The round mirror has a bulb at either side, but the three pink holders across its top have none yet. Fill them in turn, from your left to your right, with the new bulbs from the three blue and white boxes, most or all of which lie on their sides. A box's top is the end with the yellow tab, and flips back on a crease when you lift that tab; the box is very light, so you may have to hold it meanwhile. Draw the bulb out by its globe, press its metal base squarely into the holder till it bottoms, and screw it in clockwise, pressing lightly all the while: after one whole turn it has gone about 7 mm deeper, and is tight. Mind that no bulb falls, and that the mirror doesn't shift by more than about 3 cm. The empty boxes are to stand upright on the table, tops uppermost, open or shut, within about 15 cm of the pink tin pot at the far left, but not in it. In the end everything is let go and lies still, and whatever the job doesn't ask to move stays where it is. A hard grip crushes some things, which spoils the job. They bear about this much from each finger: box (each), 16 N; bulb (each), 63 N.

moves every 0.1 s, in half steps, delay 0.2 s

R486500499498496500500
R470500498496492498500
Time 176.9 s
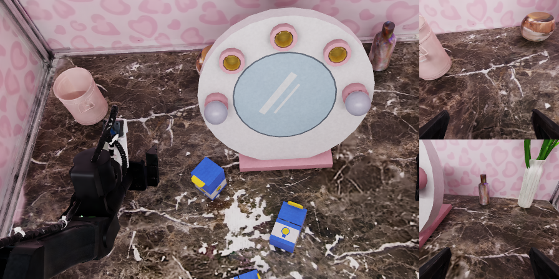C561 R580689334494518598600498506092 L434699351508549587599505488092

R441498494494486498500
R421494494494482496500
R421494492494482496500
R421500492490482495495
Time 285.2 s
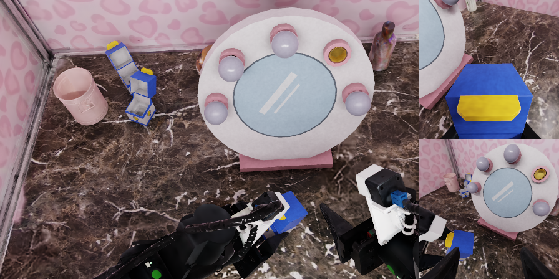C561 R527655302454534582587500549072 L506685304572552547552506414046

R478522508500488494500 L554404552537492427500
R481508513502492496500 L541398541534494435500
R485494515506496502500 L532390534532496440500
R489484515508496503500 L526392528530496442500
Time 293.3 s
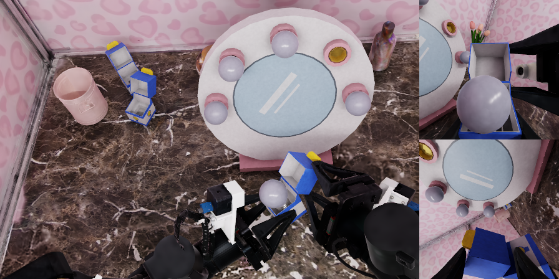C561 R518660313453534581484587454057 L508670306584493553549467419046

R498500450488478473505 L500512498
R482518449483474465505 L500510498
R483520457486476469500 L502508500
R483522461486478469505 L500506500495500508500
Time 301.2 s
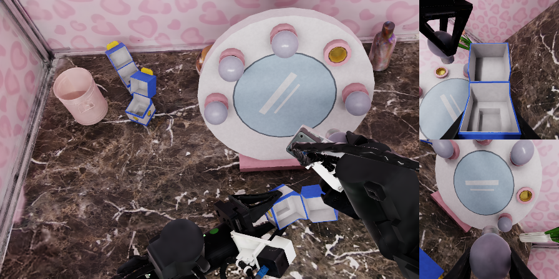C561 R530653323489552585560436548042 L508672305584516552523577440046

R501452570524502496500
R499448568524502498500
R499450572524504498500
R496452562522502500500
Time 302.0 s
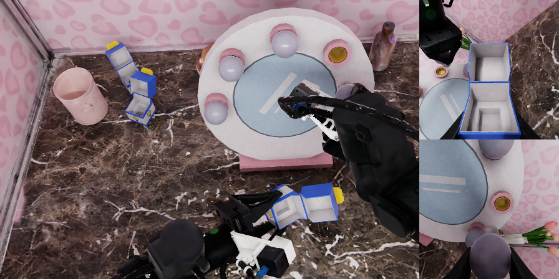C561 R536653343504543590552422535042 L508672305584516552523577440046

R482462529513496511500
R484462527513496511500
R482464525513494511500
R480464525511494511500
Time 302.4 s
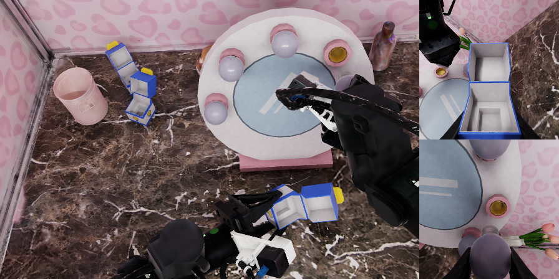C561 R537653347506541591551421533042 L508672305584516552523577440046

R479464522511494513500
R477462516511494513500
R477462512511492513500
R477462510509492513500
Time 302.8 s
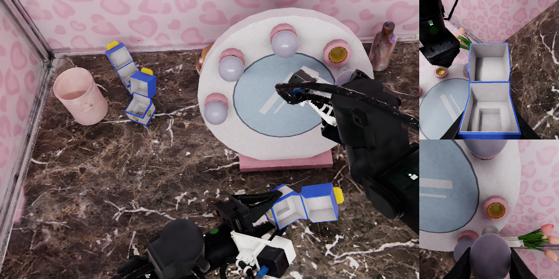C561 R537654349507540591551420531042 L508672305584516552523577440046

R479464510509492513500
R479464510509492513500
R480470507507494512500
R486482503505496508500
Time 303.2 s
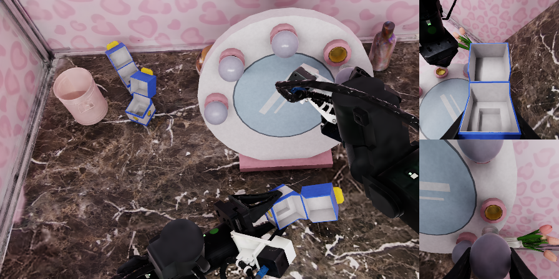C561 R537652350506539592552420530042 L508672305584516552523577440046

R490492501502498506500
R494500498
R498502498
hold
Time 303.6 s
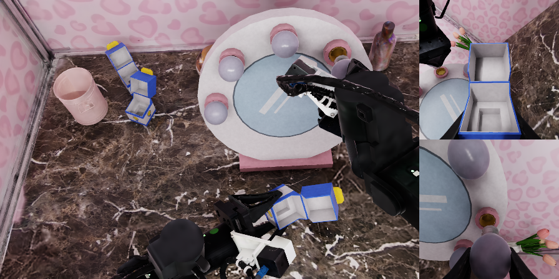C561 R535649351503536593554421529042 L508672305584516552523577440046

hold
hold
hold
hold
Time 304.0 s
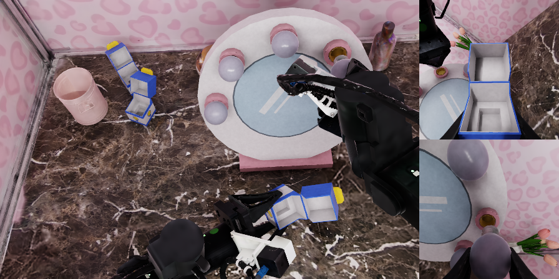C561 R535648351502536593555422529042 L508672305584516552523577440046

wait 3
R501508508 L500500500477496486500
R501512514 L500500500458494473500
R499516518 L500500500445492466500
R501512516 L502500498456494473500
R501508516 L500500498458494473500
R501504516 L500500498456494471500
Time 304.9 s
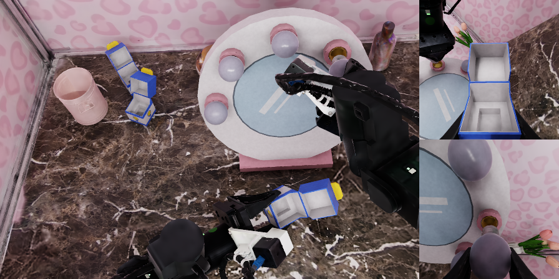C561 R534650353502536593555422529042 L508672305584516552532564430046

R501506518 L500500498450492467500
R501506520 L502498500447492466500
R501500516 L502498500460494473500
R499496510 L502498498443492464500
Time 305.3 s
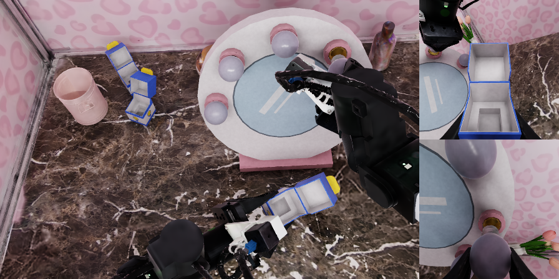C561 R535652355503537593556422529042 L508672305584516552541544420046

R498490506 L502498498427490453500
R498490506 L502500498437492460500
R498490504 L502500498458494473500
R500490504 L502500498477498486500
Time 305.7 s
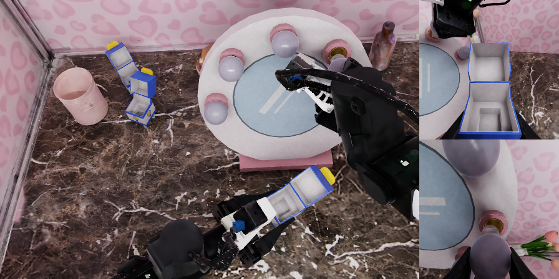C561 R535653356503537593556422529042 L508672306584515552550514415046

R500492504 L502500498487500493500
R500492504 L502500498494500494500
R500496504
hold
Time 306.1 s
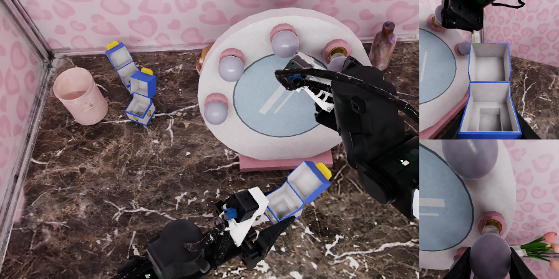C561 R535652356502537593555422529042 L508672306584515552553500415046

hold
hold
hold
hold
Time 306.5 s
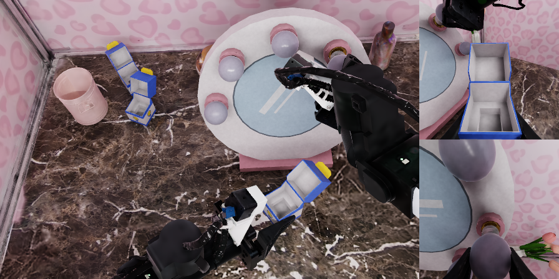C561 R535652356502536593555422529042 L508672306584514552553497415046

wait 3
R500502502 L486500507500498502500
R502502506 L473502514498494502500
R503502510 L448502526498490504500
R501502510 L428500531496488504500
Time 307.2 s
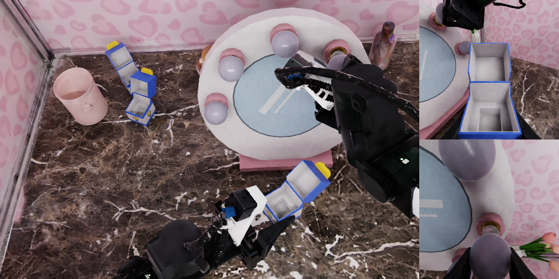C561 R535652356502536593555422529042 L507673306584515553554497416046

R499500508 L420502532496488504500
R499500508 L422508530496490506500
R499498508 L426516525495492508500
R499500510 L428518525493494509500
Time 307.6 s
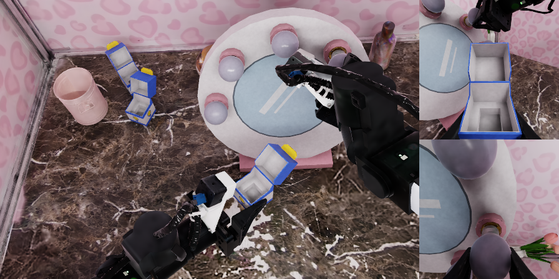C561 R535653358503537593555422529042 L495672313577515562563497422046

R498502506 L449514514495498508500
R498504502 L451514514495500508500
R498508500498498500500 L445518516495498508500
R500512498 L429518523495494508500
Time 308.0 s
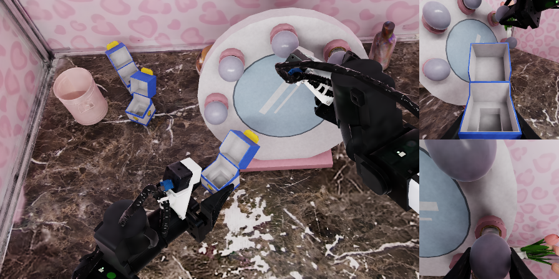C561 R535653359503536593555422529042 L483673320571517568569496428046

R498512498496498500500 L447514514496498506500
R498518498494498500500 L453516511496502506500
R498522498492498501500 L449520514496502506500
R498528498490498501500 L435526521496498506500
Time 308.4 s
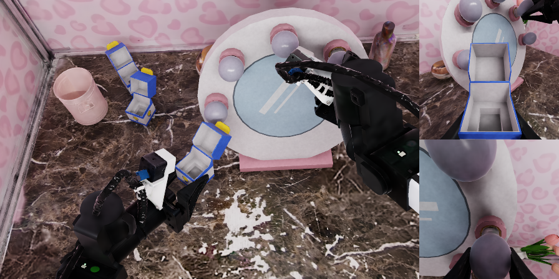C561 R535653359502537593555422529042 L471674325566520572574496433046

R498528498490498501500 L453526513496502506500
R498528498489496491500 L457528511496504504500
R498528500491492481500 L453522515500504504500
R498530502490488473500 L437522522500500504500
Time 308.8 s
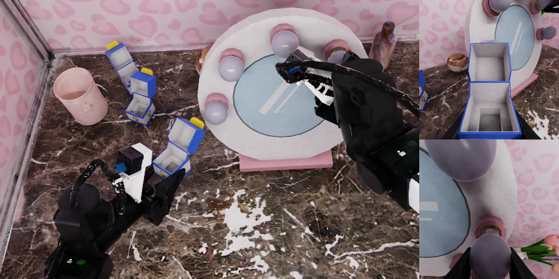C561 R535653359502537593555422529042 L460678330561523576578495438046

R498530502490488475500 L455514515
R498530502490488473500 L459508517506504504500
R498530502492486469500 L454504523508504503500
R498530502492484467500 L438508532506500506500
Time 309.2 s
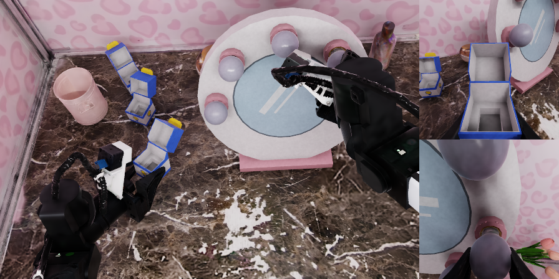C561 R535653359502537593547418532042 L450684334557527578581494442046

R498530502492486470500 L454496527508502505500
R498530500491480453500 L456490531512504505500
R498530500491472432500 L450494532510502505500
R498530500490464416500 L435504539508498505500
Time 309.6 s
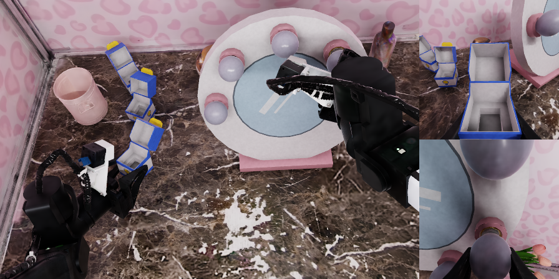C561 R535654360502537593534412534042 L440688337553529579584493446046

R498530498491468426500 L450498530508500505500
R498532498490474441500 L452496531508502505500
R498532500490478451500 L446498534508502505500
R498532500489480457500 L433506539506498506500
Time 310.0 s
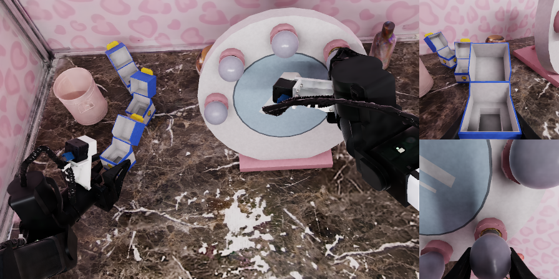C561 R536653360502536593501407536042 L429692342549530582587494451046

R498532500489484465500 L450506530506500506500
R498534500490474439500 L456510533506502506500
R498534502490462409500 L457516541506502506500
R498534502490462411500 L459514539504500506500
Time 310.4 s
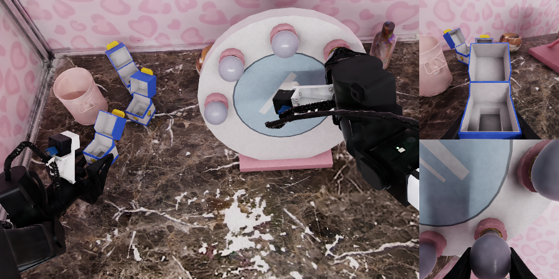C561 R536653361501536593481409536042 L419695347545530584589495455046

R498536502490490477500 L479522542504502506500
R498536502491518545500 L501526544506502506500
R498536502491540597500 L507528538506504504500
R496534502491552627500 L508526526504502504500
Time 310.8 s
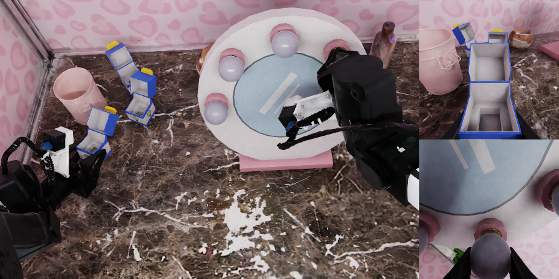C561 R536653361501536593454417532042 L413700353543531585590496456046

R496534502492558641500 L501514520506500504500
R494534504493562649500 L497514520506500504500
R494532504493564653500 L499520520
R494530504493564655500 L499522518
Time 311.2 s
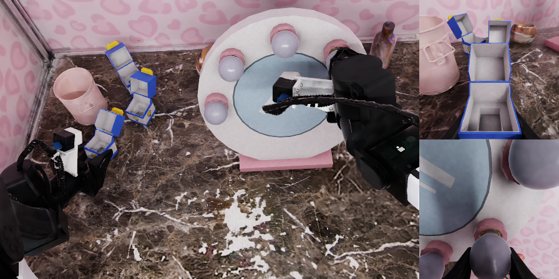C561 R535653361502537593514408536042 L415706356543531585589497455046

R494530504493564655500 L501510516
R494528504495566655500 L501500512
R494528504495566655500 L501496510
R494526504495566657500 L499498508
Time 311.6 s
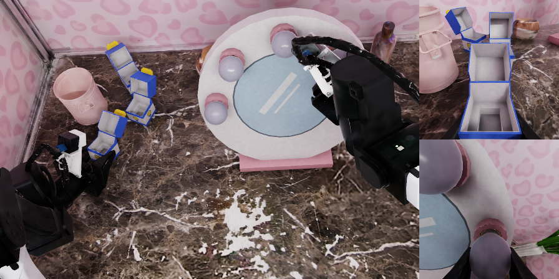C561 R535654361502538592580444521042 L415709357543531585589498455046

R494526504495566657500 L499500508
R496526504495566657500 L501500508
R496526504495566655500 L500500506
R496526504495568655500
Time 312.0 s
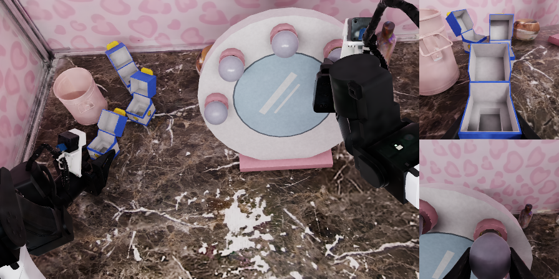C561 R533654361502539592598515492042 L415709357543530585589499455046

R496526504495568655500
R496526504495566655500
R496526504495566653500 L500504500
R496528504495566653500
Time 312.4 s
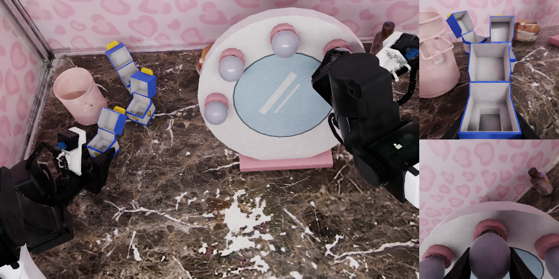C561 R533653362500540592554577467042 L415708358543529585589499455046

R496522504496548611500
R496516502497528568500
R496510502498514532500
R496506502501506516500
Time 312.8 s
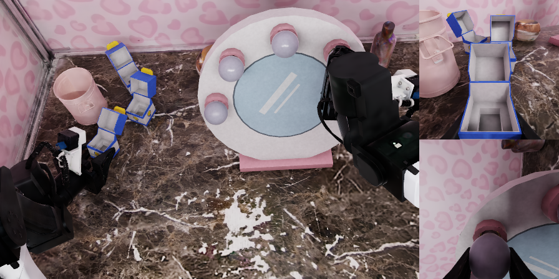C561 R533652362500539592486591461042 L415709358543530585589499455046

R496500502503504508500
R496498502
R496498502
R496500502
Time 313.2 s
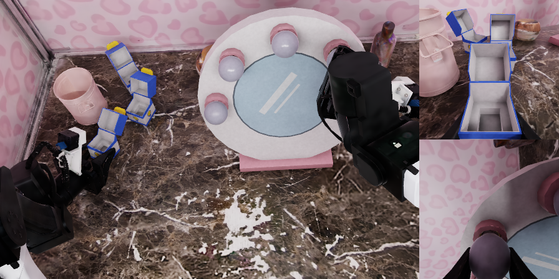C561 R533652362500539592475589462042 L415709358543530585589498455046

R496498502
R496498502
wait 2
R502498504
R502498504
hold
